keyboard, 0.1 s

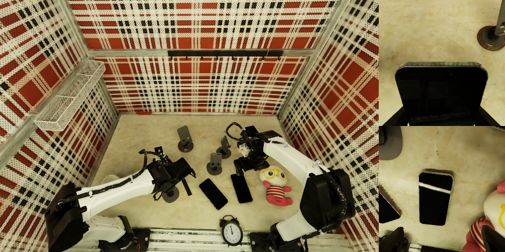R 263 722 361, -1 100 0, 96 1 27, 88. L -125 689 350, -23 73 64, 95 3 32, 71. Camera 841, -1 75 66, 100 1 0

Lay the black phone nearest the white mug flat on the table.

L> r1 x13
